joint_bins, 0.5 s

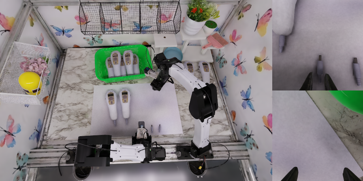R joints 23 122 103 -65 -4 -30, 397 -123 79, 7 13 -99, 80 -60 -2, 69. L joints -91 110 62 -45 -46 -93, 113 -5 36, 72 1 -69, 1 -100 -1, 21. Camera -39 40 894, 44 -3 -90, -3 -100 2

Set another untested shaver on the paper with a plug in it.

106 143 151 123 118 79 186 128 128 128 128 128 128 56
